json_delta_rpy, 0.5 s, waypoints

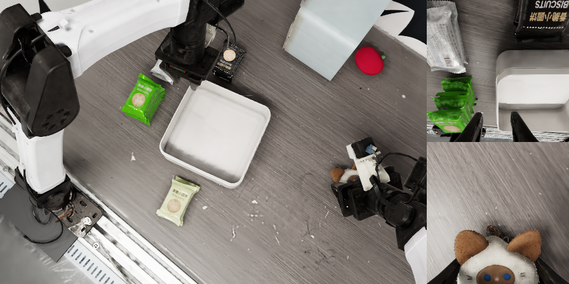R 403 -161 20, 23 43 -87, 86 -51 -2, 67. L 341 229 101, -20 -4 -98, 23 -97 -1, 31. Camera 145 5 763, 19 15 -97, 62 -79 0

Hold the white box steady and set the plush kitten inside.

{"right": {"position": {"x": 0.8, "y": 0.2, "z": 14.6}, "rotation": {"roll": 0.0, "pitch": 0.0, "yaw": -0.9}, "grip": 0.75}, "left": {"position": {"x": 0.0, "y": 0.0, "z": -7.0}, "rotation": {"roll": 0.0, "pitch": -0.2, "yaw": -0.1}}}
